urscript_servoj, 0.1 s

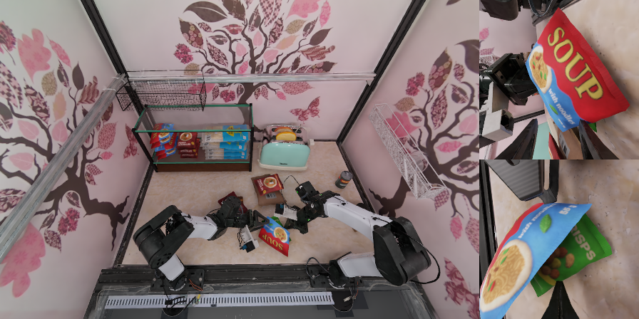R joints 23 80 42 -46 -30 -51, 180 -140 57, -10 51 -86, 96 -19 -22, 0. L joints -45 94 30 34 38 110, 188 -37 81, 3 -92 -40, 0 40 -92, 47. Camera -123 61 883, 64 0 -77, -2 -100 -1
servoj([0.3942, 1.3889, 0.7306, -0.8005, -0.5269, -0.8982]) # right
rq_move(255) # right
servoj([-0.7932, 1.6448, 0.5181, 0.6016, 0.6676, 1.9183]) # left
rq_move(124) # left

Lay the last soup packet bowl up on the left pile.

servoj([0.3927, 1.3862, 0.7303, -0.8427, -0.5106, -0.9014]) # right
servoj([-0.7849, 1.6517, 0.5212, 0.5950, 0.6785, 1.9124]) # left
